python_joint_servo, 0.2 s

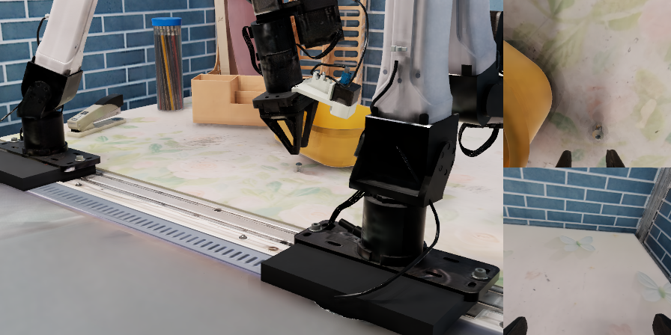R joints -2 88 13 65 4 -8, 367 -331 123, 98 -11 -19, -8 -99 15, 94. L joints -56 112 76 -42 -4 26, 231 -26 46, 17 -15 -97, -98 -14 -15, 23. Camera -539 -562 296, 74 60 -30, 63 -78 0
right.servo_j([-0.034, 1.540, 0.220, 1.135, 0.071, -0.135])
right.gripper.move(0.094)
left.servo_j([-0.984, 1.947, 1.332, -0.737, -0.065, 0.453])
left.gripper.move(0.023)

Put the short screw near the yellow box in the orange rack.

left.servo_j([-0.991, 1.954, 1.315, -0.722, -0.061, 0.442])
left.gripper.move(0.025)
